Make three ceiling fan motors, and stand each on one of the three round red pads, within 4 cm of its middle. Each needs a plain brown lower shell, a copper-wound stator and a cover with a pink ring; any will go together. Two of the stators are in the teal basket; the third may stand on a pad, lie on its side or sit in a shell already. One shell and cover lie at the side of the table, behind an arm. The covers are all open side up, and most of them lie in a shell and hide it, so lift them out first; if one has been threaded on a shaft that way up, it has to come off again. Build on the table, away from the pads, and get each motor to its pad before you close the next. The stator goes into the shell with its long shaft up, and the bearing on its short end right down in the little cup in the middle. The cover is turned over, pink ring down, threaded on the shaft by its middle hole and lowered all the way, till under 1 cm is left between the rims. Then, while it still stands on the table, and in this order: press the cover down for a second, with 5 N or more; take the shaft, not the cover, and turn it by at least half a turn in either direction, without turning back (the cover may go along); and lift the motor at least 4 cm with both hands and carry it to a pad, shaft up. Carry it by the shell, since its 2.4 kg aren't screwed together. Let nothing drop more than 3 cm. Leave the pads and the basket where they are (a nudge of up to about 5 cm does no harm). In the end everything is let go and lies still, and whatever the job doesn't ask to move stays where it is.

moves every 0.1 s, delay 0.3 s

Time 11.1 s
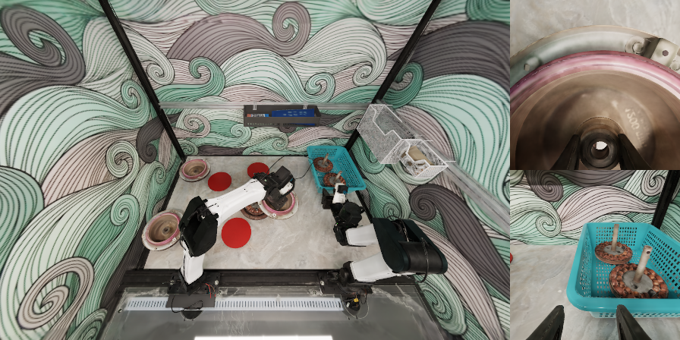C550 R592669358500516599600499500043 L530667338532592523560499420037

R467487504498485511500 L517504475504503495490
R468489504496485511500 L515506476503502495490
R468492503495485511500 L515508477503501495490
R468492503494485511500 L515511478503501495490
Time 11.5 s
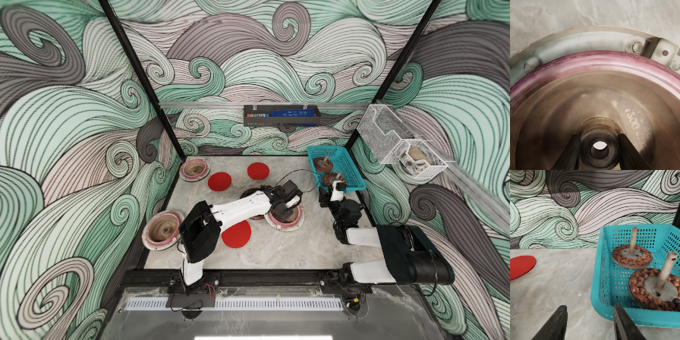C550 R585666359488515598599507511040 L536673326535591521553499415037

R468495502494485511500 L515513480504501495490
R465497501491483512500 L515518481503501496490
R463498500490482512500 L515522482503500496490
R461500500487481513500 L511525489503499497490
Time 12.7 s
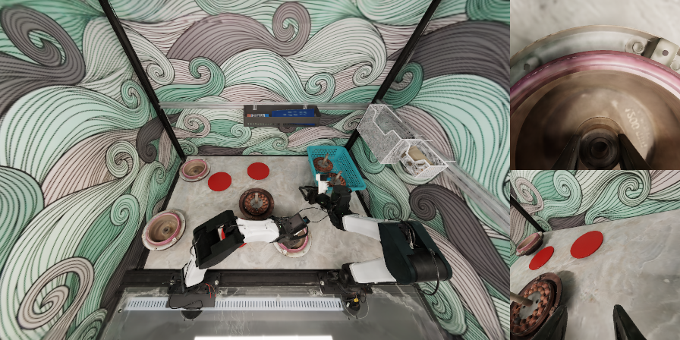C550 R556670359440533573577548542040 L547696309543588520545498411037

R469516489479484511500 L493514503500498503520
R471517489478485511500 L492503502500498503518
R472516488478485511500 L483497497497498508500
R473514488478486511500 L479485494496499510500
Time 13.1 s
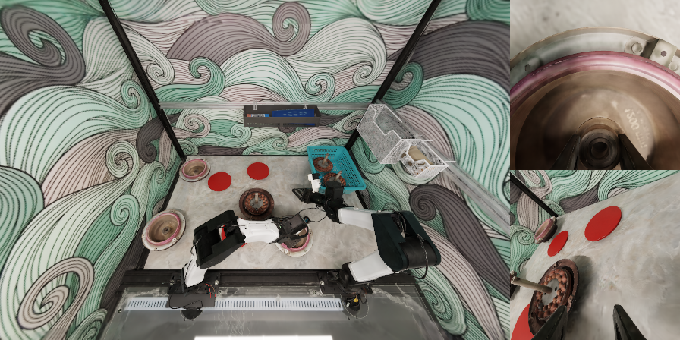C550 R548675358427539557566563541040 L550694310548585523545498411055

R475513487479487511500 L480471494496499510500
R480509488483489509500 L481471494497499509500
R481510487482490509500 L478472495497498509500
R480510488481489510500 L472479495495498512500
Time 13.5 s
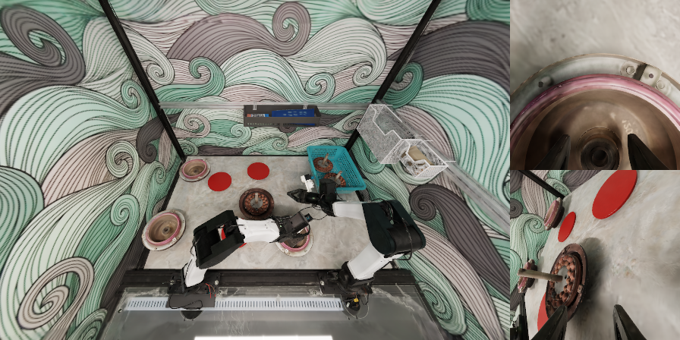C550 R542681356419542542557575534040 L551691311548584523546498411056

R478511488480489511500 L460483500494496515500
R479511487479489511500 L452481506494494517500
R483507487482490509500 L450486507494493516500
R485503488484491509500 L446489509494492517500
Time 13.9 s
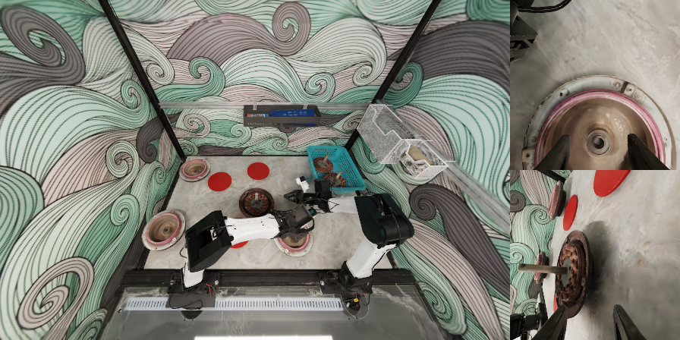C550 R537686353413542526548585523040 L551678312549583525547499412056

R486501488485492508500 L443494508493492518500
R486503488485492508500 L439494510492491519500
R488502490488493507500 L449497504493493517500
R490500491489494507500 L448495504493493516500
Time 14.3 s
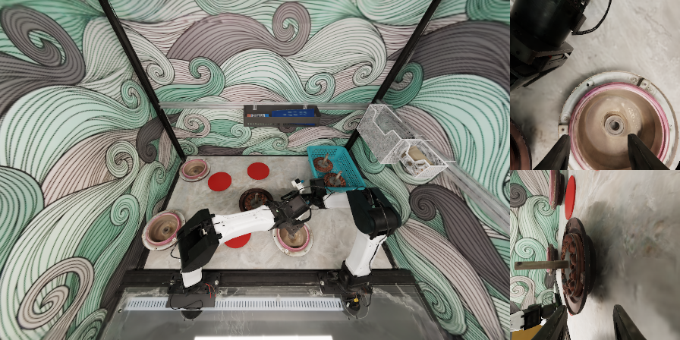C550 R534689351409539516541590514040 L544671318544586527553500415056

R490497491490495506500 L446496504493493516500
R490496491490494506500 L441493507492491517500
R491496493492495505500 L449495504493493515500
R493497494494496505500 L449495503492492515500
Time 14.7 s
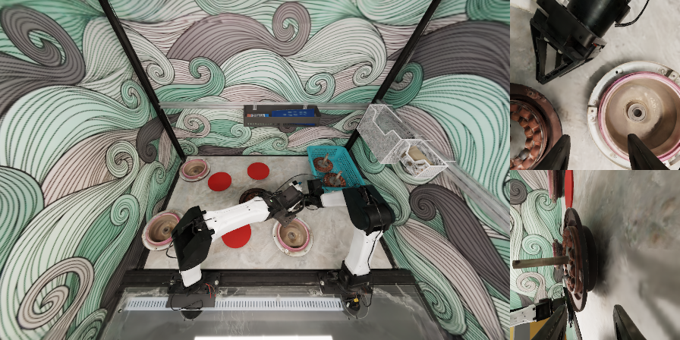C550 R532690349407536508537593505040 L534668324534590528560502420056

R494497494495496504500 L446496501491492515500
R494497494496497503500 L441495504491491515500
R495498495497497503500 L448497501492493514500
R495498495497497503500 L448497500491492513500
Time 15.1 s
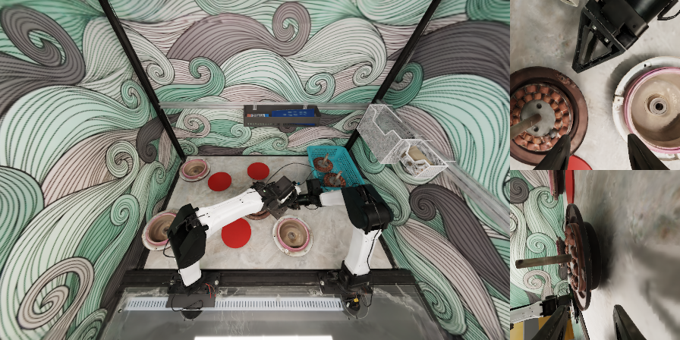C550 R531690348406535505535594503040 L525665331527592529567504426056

R496498496498497503500 L448496501491492513500
R497498498498498502500 L444495504490490513500
R498498499 L452497499491493512500
L452500498490492512500
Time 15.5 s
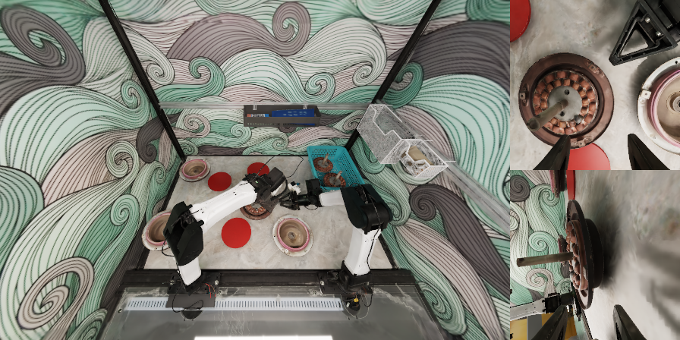C550 R530690347406533503533594501040 L514662338519594530574506433056

L451503498489492511500
L446502503489490511500
L454504499489492510500
L456507498488493510500
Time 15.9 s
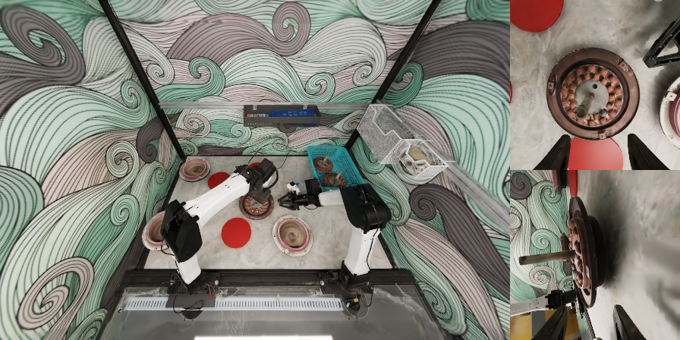C550 R529689347405531501531595501040 L504659345514594530581507441056

L456511499487492510500
L452512504487491509500
L459516499486492509500
L460518498486493508500
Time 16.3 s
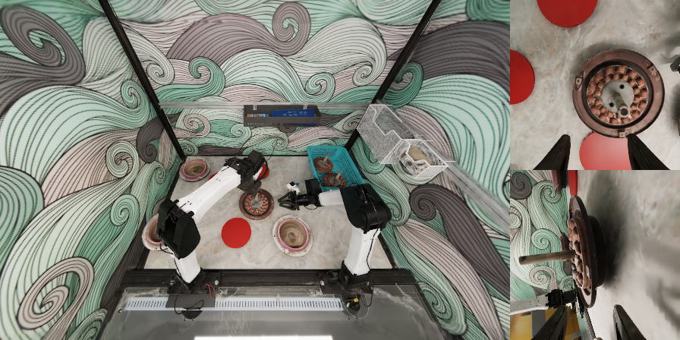C550 R529689347405531501531595501040 L494656352510594532586508450056

L461519499486493507500
L458518504487491506500
L464517498487493506500
L465519498487493505500
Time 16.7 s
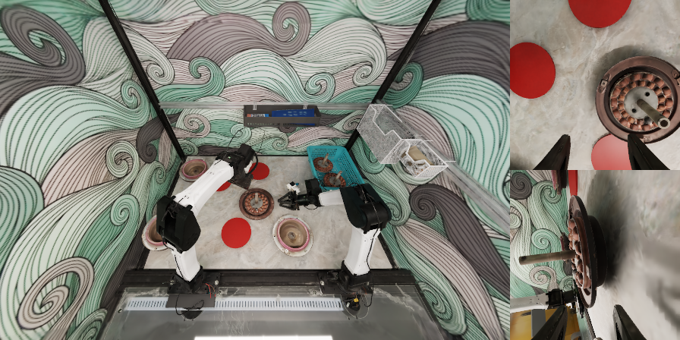C550 R529689347405531501531595501040 L484655361506594533591509460056

L466520499487493504500
L462521505487492503500
L468521499487494503500
L468522498488494502500
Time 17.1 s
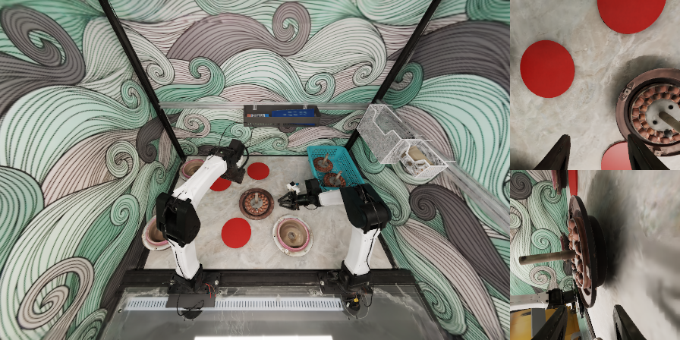C550 R529689347405531501531595501040 L474656368503594534595509469056

L469522500489494501500
L466523506490493500500
L472522502489495501500
L472524501490495500500
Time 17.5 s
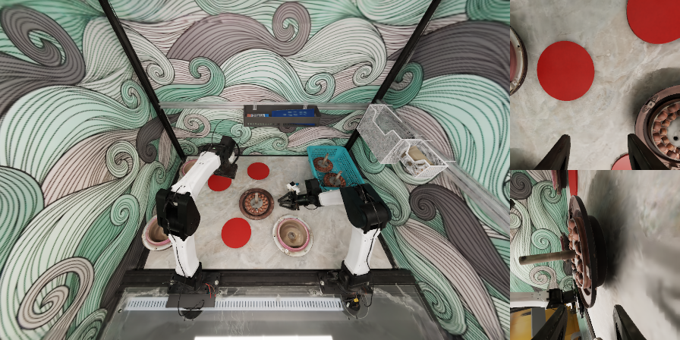C550 R529689347405531501531595501040 L464657375500594534597508478056

L472524502490495500500
L468525506491494499500
L474524501491495499500
L472526501491495499500
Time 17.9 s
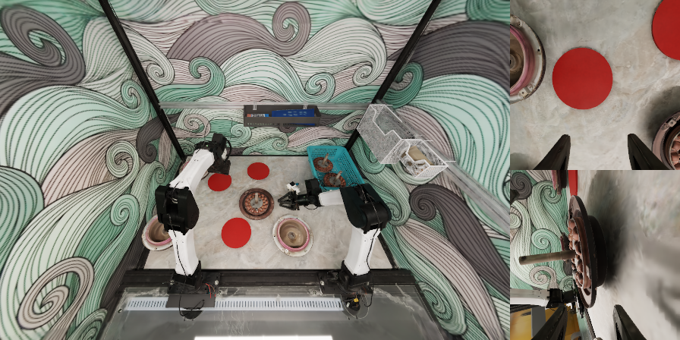C550 R529689347405531501531595501040 L455659382498593536599507487056

L472526501492495498500
L468528507492494498500
L475527500491496498500
L473528501492496498500
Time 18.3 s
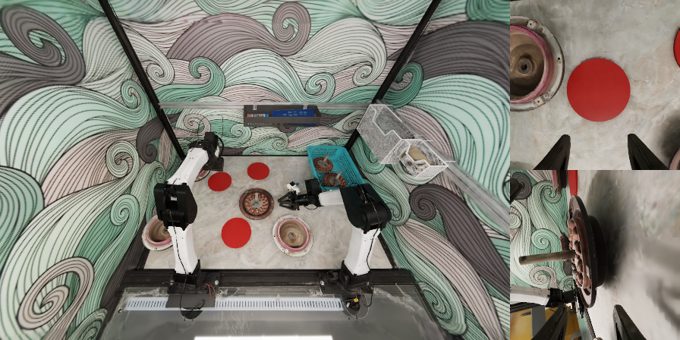C550 R529689347405531501531595501040 L445660388496592539600506494056

L473528500492496498500
L468530505493495497500
L476529500492496498500
L474530499492496498500
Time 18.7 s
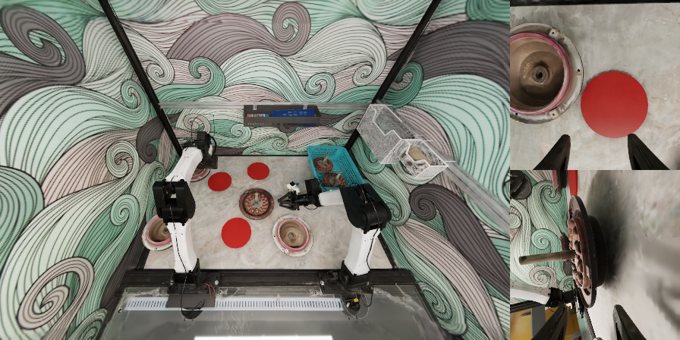C550 R529689347405531501531595501040 L435663395495590543600505502056

L474530500493497497500
L468531505495496497500
L476530499493497497500
L475531497493497497500
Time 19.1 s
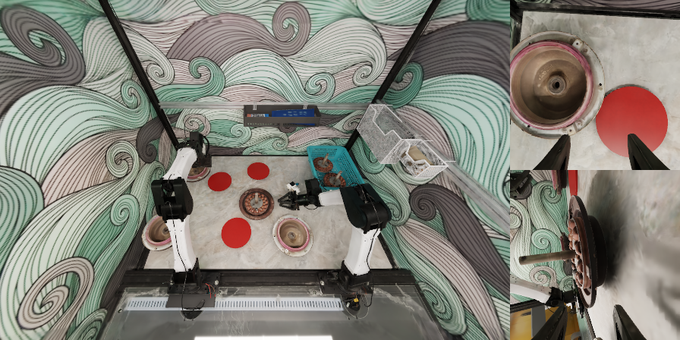C550 R529689347405531501531595501040 L426666400493589545600504509056

L479529497493498497500
L479528498494498496500
L481530496493498496500
L485530492492499497500
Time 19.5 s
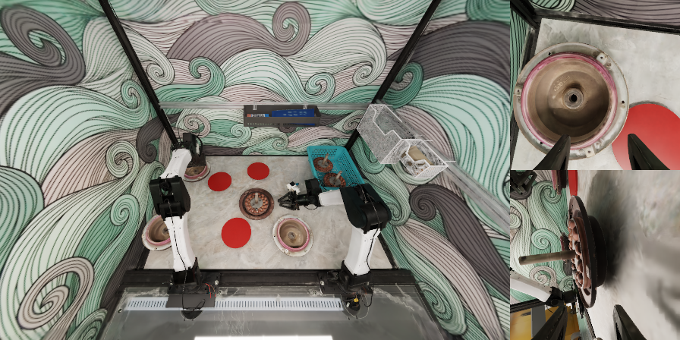C550 R529689347405532501532595501040 L415668406491586549599502515056

L488528490491499497500
L493527490491500497500
L494526489491500497500
L493528488491500496500
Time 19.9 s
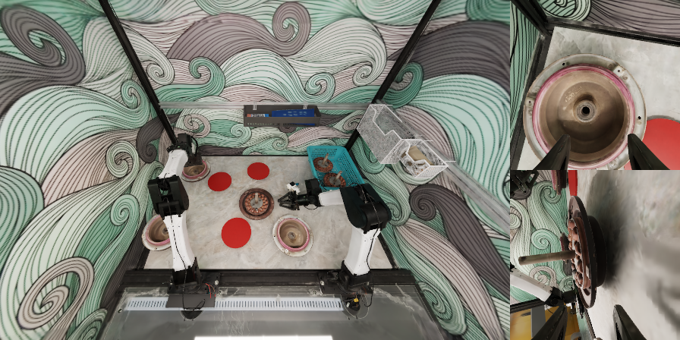C550 R529689347405532501532595501040 L408670408489585552598501518056

L492528487490500496500
L492529487490500496500
L493529487490500496500
L497528486489501497500
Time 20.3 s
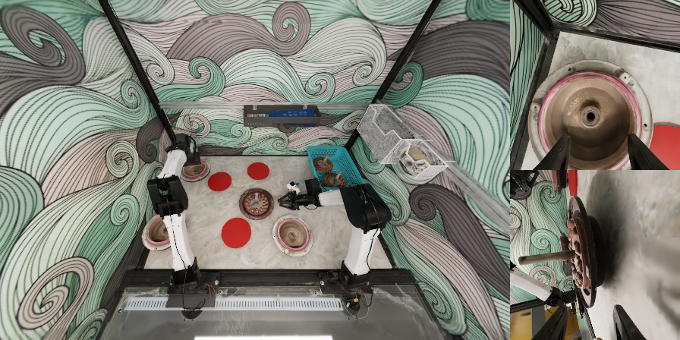C550 R529689347405532501532595501040 L406670410489583554598501520056

L501527485489501497500
L503527485489501497500
L503527484489501496500
L503527484489501496500
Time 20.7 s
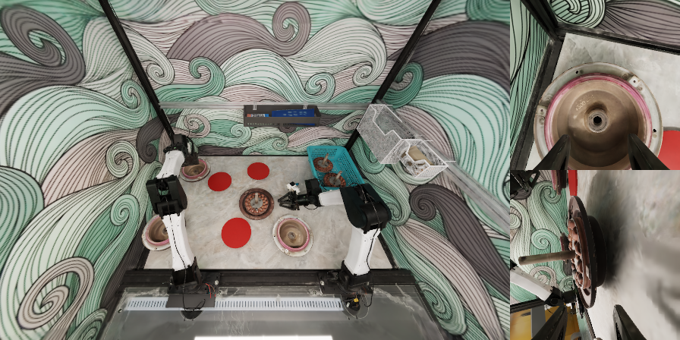C550 R529689347405532501532595501040 L403670410488583554598501521056

L503528483489501496500
L503526483489501497500
L502522484490501497500
L502516486492501498500
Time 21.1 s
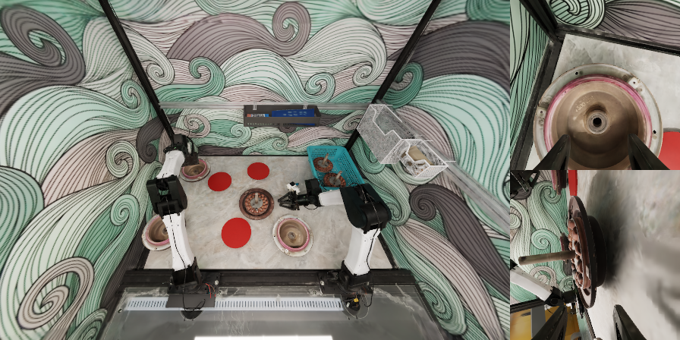C550 R529689347405532501532595501040 L403672410489584554598500521056

L502510490494500499500
L502505494497500499500
L501502497
hold
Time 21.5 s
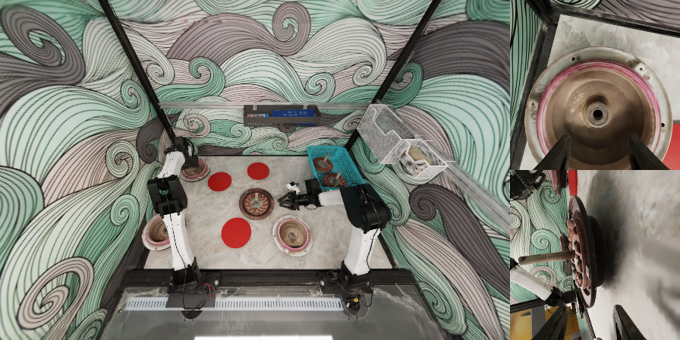C550 R529689347405532501532595501040 L404677407491587548598499520056

hold
hold
L500498501
hold
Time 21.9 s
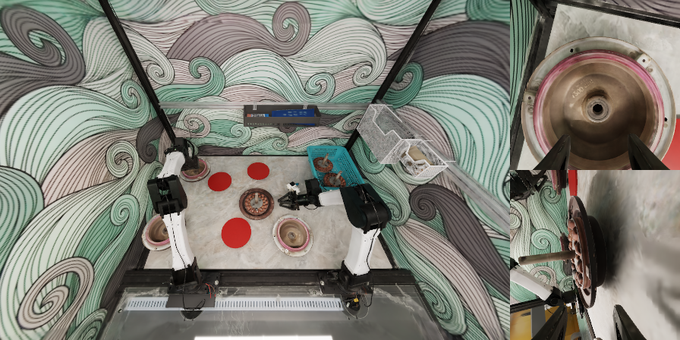C550 R529689347405532501532595501040 L404678406491588546598499520056

L500498501
L500498501
L500498501
L500498501
L500497502
L500497502
L500497502
R498505501 L499504508
R495509501 L499512513
R488512501 L498525516
R483512501 L498536516
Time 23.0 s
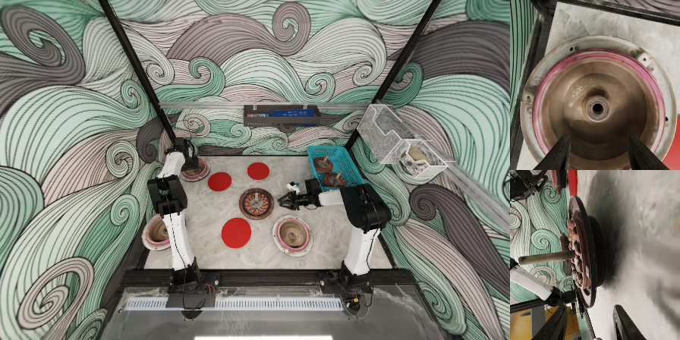C550 R529689347405532501532595501040 L404678406491588546598499520056

R487507501 L499536513
R494504501 L499531512
R500502502 L500518509
R502502502 L500510506
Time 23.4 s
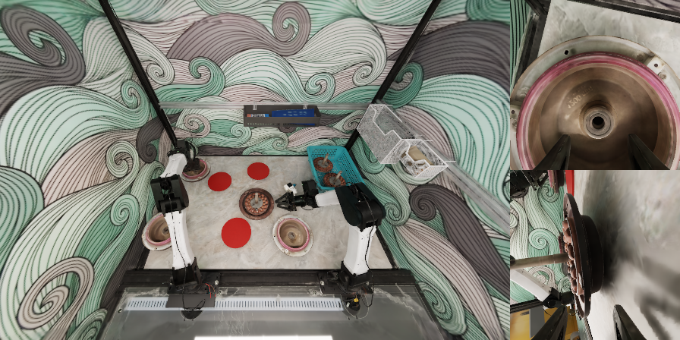C550 R524692347405532500532595501040 L403687410492589545598499520056

R502502501 L501505504
R502503500 L501505502
R502503500 L502506501
R502502500 L502506501
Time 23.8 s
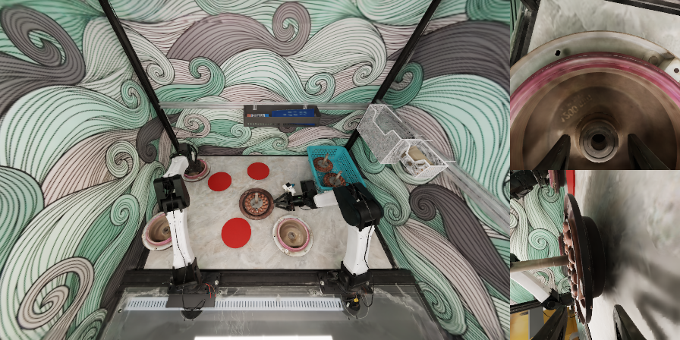C550 R524692347405531501531595501040 L403690412491588547598499520056

R497502501 L501506500
R492502501 L500505500
R488502501 L500503500
R484501500
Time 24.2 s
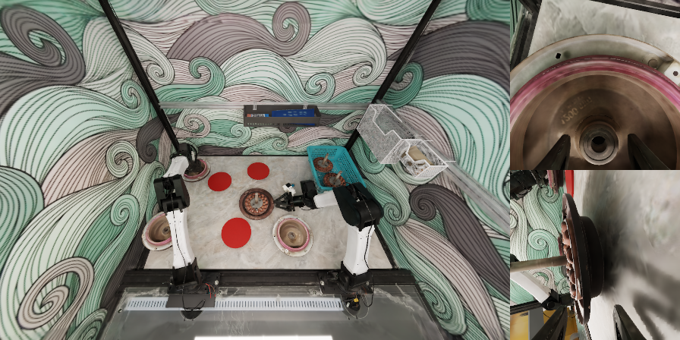C550 R524693347405532501532595501040 L403691412491588547598499520056

R487499500501500500460 L500499500500500501460
R493499501501500500460 L500499500500500501460
R497499501501500500484 L499499500500500501464
R498500502501501499493 L500499500500500500464
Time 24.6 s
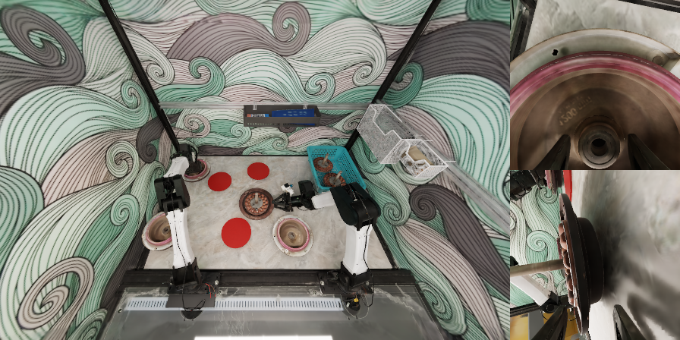C550 R521694347405532501532595500017 L402692412491588546598500520036

R498500501501501499493 L500499500500500500464
R498500501501501499493
R498500502
R498500502
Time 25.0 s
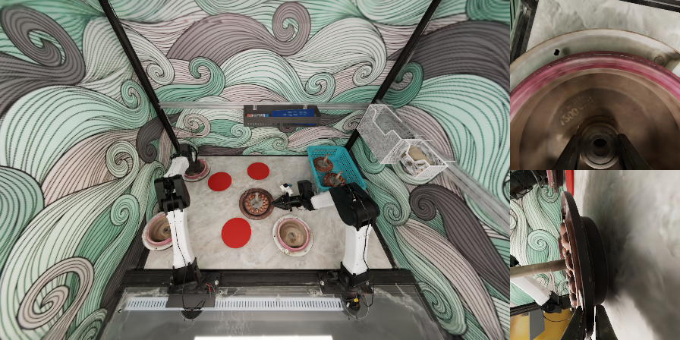C550 R520693347405531501531595500008 L402692412491588546598500520037

R498500501 L500491500
R498500501 L500482500
L500474500
L500469500
L500465500
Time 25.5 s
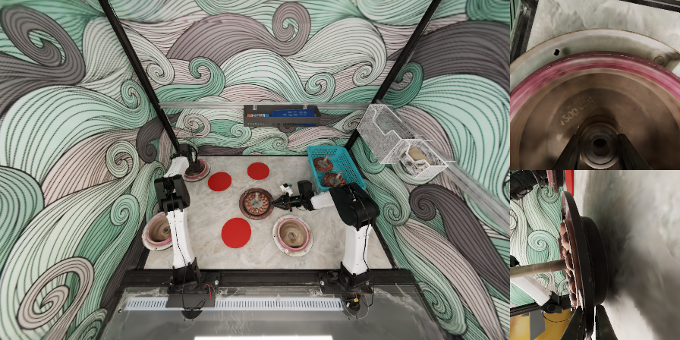C550 R520693347405531501531595500008 L402692412491588546598500520037

L500464502503501501490
L499462504505501501490
L498460507506501502490
L498457508507501502490
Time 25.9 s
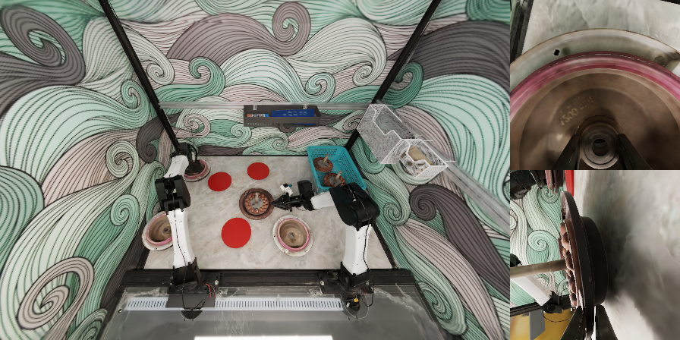C550 R520693347405531501531595500008 L403691410492591542598499520037

L498455509508501502490
L497453511509501503490
L497452514511501503490
L496452516512501503490
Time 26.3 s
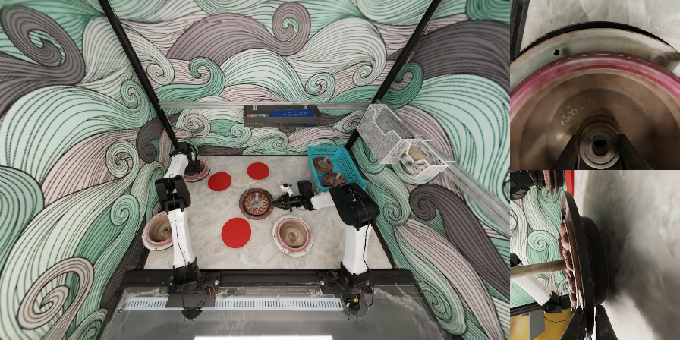C550 R520693347405531501531595500008 L403691408494592538598498521037

L496453517513501503490
L496454518513501504490
L495454519513501504490
L495454519513501504490
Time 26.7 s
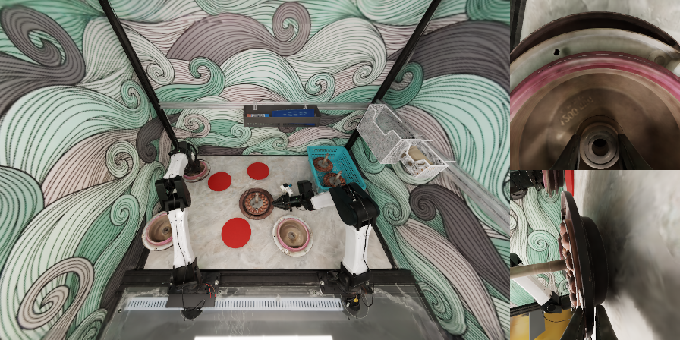C550 R520693347405531501531595500008 L404690407494593536598498521037

L495454519514501504490
L496457518513500503490
L496464514511500503490
L497465512510500502490
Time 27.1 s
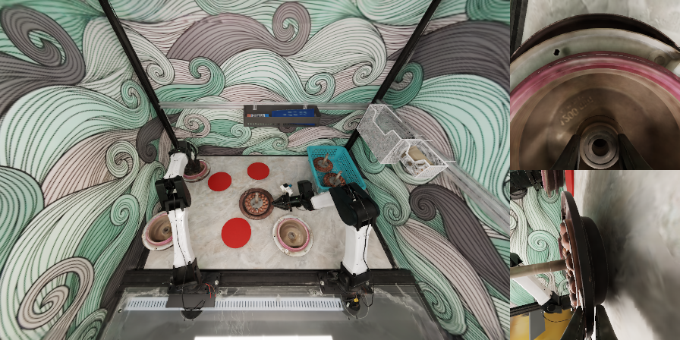C550 R520693347405531501531595500008 L403688408494593537598499520037

L498470509508500502490
L499474506507500502490
L499478505506500501490
L499484504504500501490
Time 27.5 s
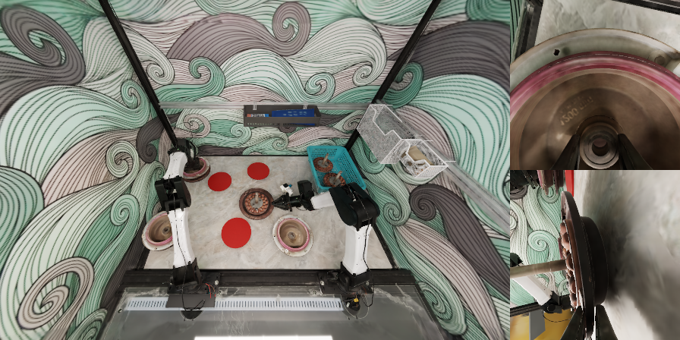C550 R520693347405531501531595500008 L403685410493591541598499520037

L500495502
L500507500
L501512498
L501512498
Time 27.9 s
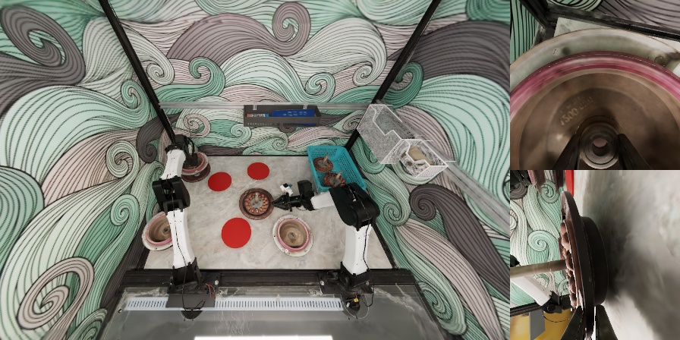C550 R520693347405531501531595500008 L403676412491588548598499520037

L500512498
L500511498
L500511498
L501511498
L501511498
L500511498
R494500504 L500511498
R489499507 L500510498
R484499511 L501510498
R479499515 L500510498
R476499517 L501508499
R477499518 L500505499
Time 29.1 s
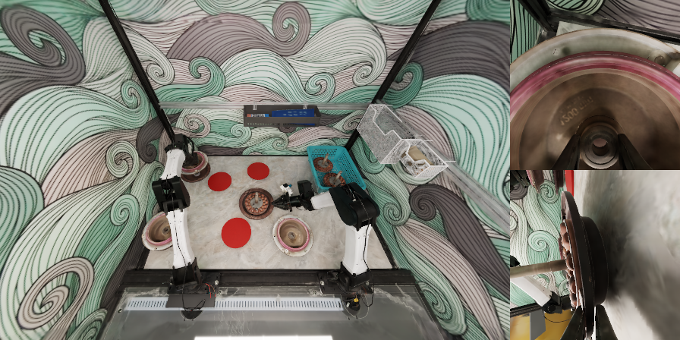C550 R520693347405531501531595500008 L403676412491588547598499520037

R478500518 L500502499
R479500518
R484500515 L500496501
R485500515 L500496501
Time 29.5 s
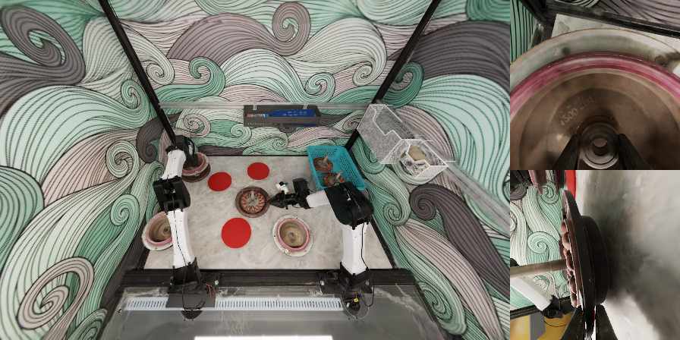C550 R514693350405531500531595500008 L403679412492589545598499520037

R486500514 L500496501
R485499515 L500496501
R488500513 L500496501
R489500513 L500496501
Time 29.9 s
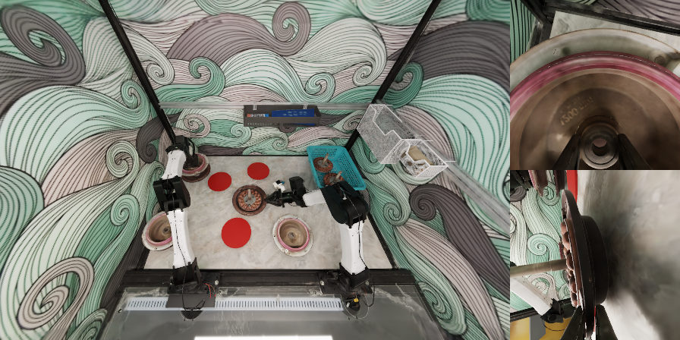C550 R510693353405531500531595500008 L403679412492589545598499520037

R489500513 L500496501
R487500514 L500496501
R487500514 L500496501
R489500512 L500497501
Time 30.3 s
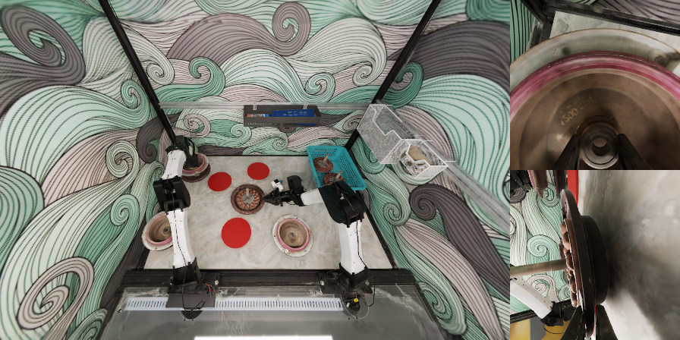C550 R508693354405531500531595500008 L403679412492589545598499520037

R492500511 L500497501
R494500509 L500497501
R494500509 L500497501
R494500509 L500497501
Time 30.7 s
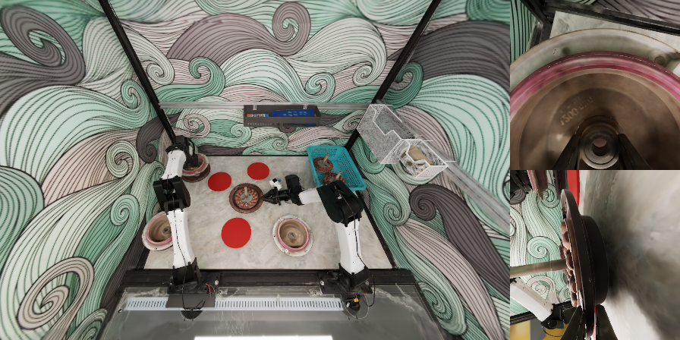C550 R506693356405531500531595500008 L403679412492589545598499520037

R494500509 L500497501
R494500509 L500497501
R494500509 L500497501
R494500509 L500497501
R494500509 L500497500
R494500509 L500498500
R494500509
R494500509
R494500509
R494500509501501500529 L505497495500498497490
R494500509501501500529 L510494490500496494490
R505496508502501500520 L517493479499492490490
R520491504 L523487470498489487490
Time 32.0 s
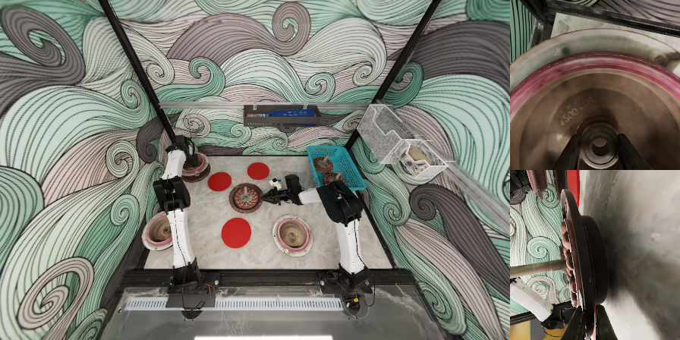C550 R506693356405532500532595500015 L403679412492589545598499520037

R528487501501499501509 L527478466500487484490
R533484499500499501509 L528473467501485483490
R527482495500498502500 L522475477503488486490
R519474490501496502500 L522481475501488486490
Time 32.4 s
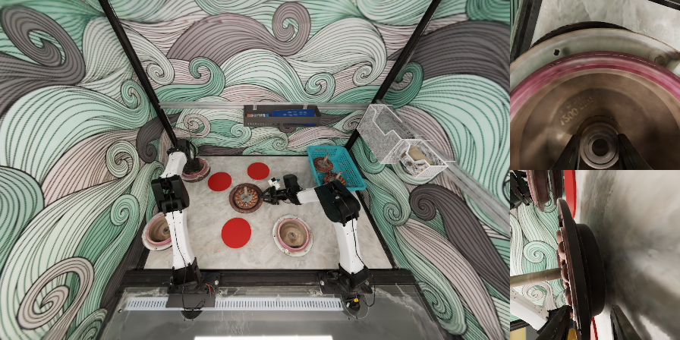C550 R506695359406534503534594500040 L407682403496593538595492529037

R513469487501495501500 L524489470499488485490
R511470487500495501500 L523496469497489486490
R502462485500496498500 L526496464496489485490
R494458483500496495500 L528493463497488484490
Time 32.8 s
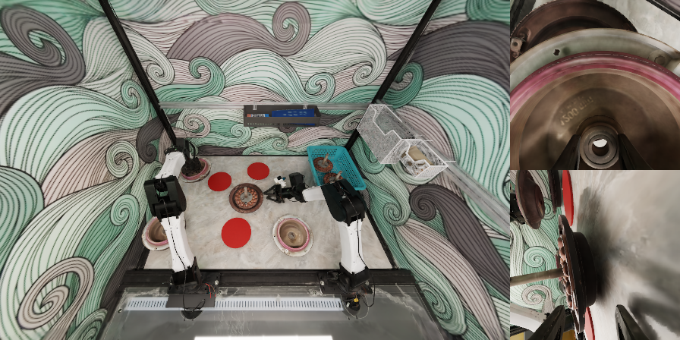C550 R512693361407536506536593499044 L411676396501592540591483539037

R493457486501497494500 L527492464497489485490
R486453485503498492500 L528491464497489485490
R484456483502499491500 L528492465498490485490
R484458481501500489500 L530496462497489484490
